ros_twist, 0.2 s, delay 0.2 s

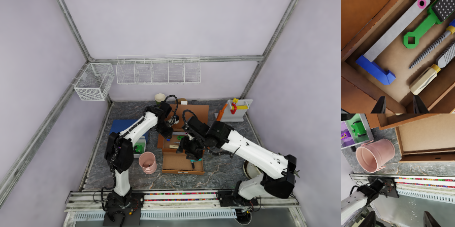R 154 -3 250, 0 48 -88, -28 -84 -46, 55. L 324 68 132, 2 -28 -96, -72 -67 18, 32. Camera -115 52 888, 63 0 -77, -1 -100 -1

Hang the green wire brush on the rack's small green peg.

right_twist: {linear: {x: 0.000, y: 0.000, z: 0.000}, angular: {x: 0.00, y: 0.00, z: 0.00}}
right_gripper: {position: 0.054}
left_twist: {linear: {x: 0.011, y: -0.057, z: -0.017}, angular: {x: -0.14, y: -0.25, z: -0.61}}
left_gripper: {position: 0.031}
